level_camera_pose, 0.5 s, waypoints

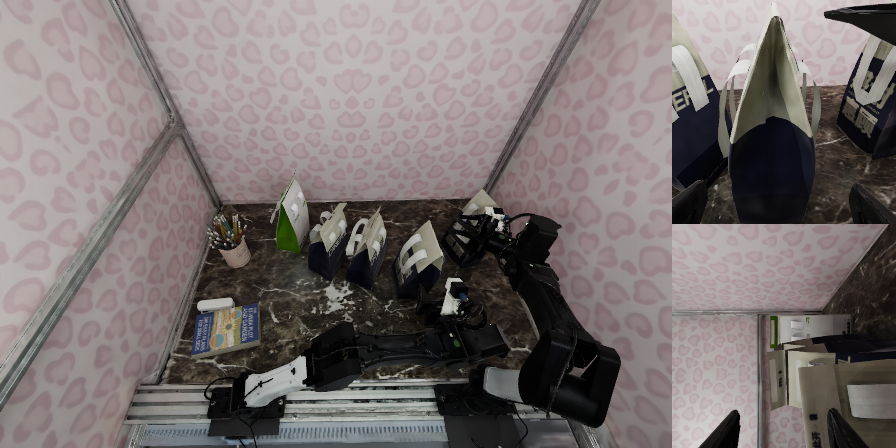R 318 597 481, -78 8 62, 8 100 -3, 53. L 266 705 348, -2 18 98, 100 6 1, 88. Camera 893, -1 77 64, 100 1 0
R579649370422508562508600497053 L566676337498518598600506501088

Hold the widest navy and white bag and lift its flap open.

R579649370422508562508600497054 L565675349498518598600503501089
